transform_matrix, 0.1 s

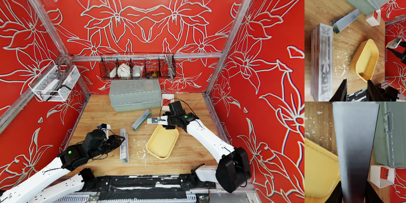R 302 -125 185, 48 45 -75, 85 -3 52, 32. L 175 119 202, 55 -55 -63, 8 -71 70, 30. Camera -134 -63 859, 67 0 -74, -3 -100 -3
right matrix: -0.214 0.851 0.480 0.302 0.893 -0.029 0.449 -0.125 0.396 0.525 -0.754 0.185; gripper: 0.032
left matrix: 0.829 0.081 0.553 0.175 0.435 -0.714 -0.548 0.119 0.351 0.695 -0.627 0.202; gripper: 0.030

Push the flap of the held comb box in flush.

right matrix: -0.476 0.705 0.526 0.313 0.779 0.061 0.624 -0.091 0.408 0.706 -0.578 0.208; gripper: 0.026
left matrix: 0.861 0.006 0.509 0.179 0.432 -0.536 -0.725 0.095 0.268 0.844 -0.464 0.224; gripper: 0.017
